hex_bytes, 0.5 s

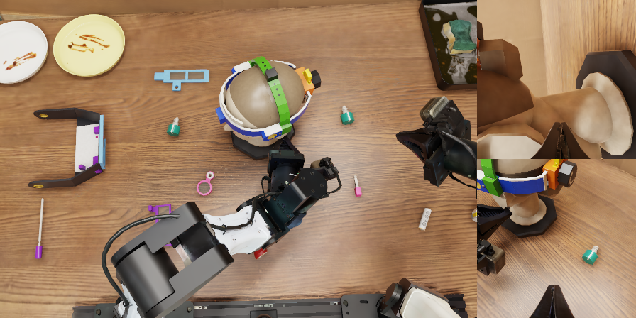R 276 670 268, -61 57 55, 68 1 73, 0. L 74 791 312, 3 33 94, -4 94 -33, 0. Camera 888, -3 94 33, 100 3 0

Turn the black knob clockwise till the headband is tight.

800800800800800800FFF87A8048BCB3088182BFFF
